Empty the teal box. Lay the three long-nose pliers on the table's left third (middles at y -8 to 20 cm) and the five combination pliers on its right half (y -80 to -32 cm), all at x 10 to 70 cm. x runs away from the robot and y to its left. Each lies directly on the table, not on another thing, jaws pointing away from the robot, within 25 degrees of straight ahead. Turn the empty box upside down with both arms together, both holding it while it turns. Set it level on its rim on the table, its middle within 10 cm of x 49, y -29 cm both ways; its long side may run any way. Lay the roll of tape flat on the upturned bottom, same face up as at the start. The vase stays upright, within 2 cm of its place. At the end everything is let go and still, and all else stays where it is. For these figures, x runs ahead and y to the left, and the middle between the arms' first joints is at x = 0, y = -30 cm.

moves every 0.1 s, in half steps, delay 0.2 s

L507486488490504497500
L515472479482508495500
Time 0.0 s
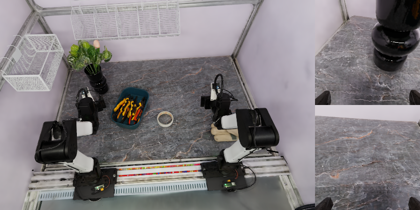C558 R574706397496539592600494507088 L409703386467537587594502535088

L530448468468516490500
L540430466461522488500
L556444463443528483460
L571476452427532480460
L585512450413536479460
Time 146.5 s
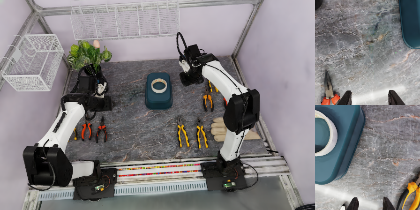C558 R538685400485592536593500537027 L442689367524585547597477494040

hold
hold
hold
hold
hold
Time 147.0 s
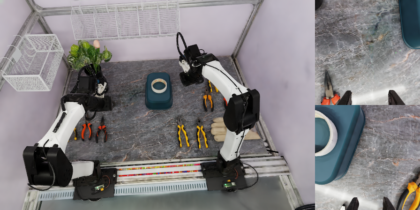C558 R538685400485592536593500537027 L442689367524585547597477494040

hold
hold
hold
hold
hold
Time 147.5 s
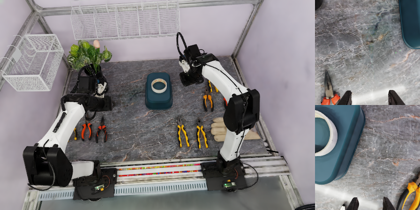C558 R538685400485592536593500537027 L442689367524585547597477494040

done
